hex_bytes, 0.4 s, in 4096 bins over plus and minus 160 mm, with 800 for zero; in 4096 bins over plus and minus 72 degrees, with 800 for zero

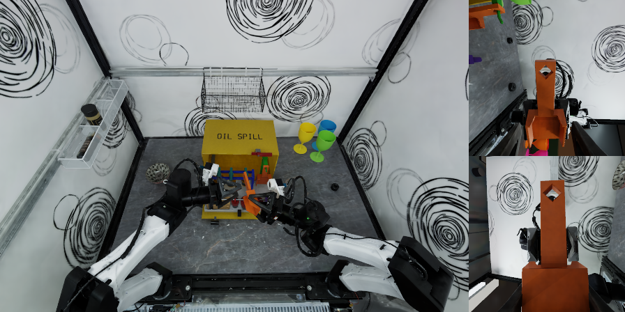R 61 619 321, -95 -17 27, -16 99 5, 52. L 10 609 355, 97 13 23, 15 -99 -7, 52. Camera 901, 1 77 64, 100 -1 0

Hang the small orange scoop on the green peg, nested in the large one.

8008008008008008008F18078038AF8028037FC6CF
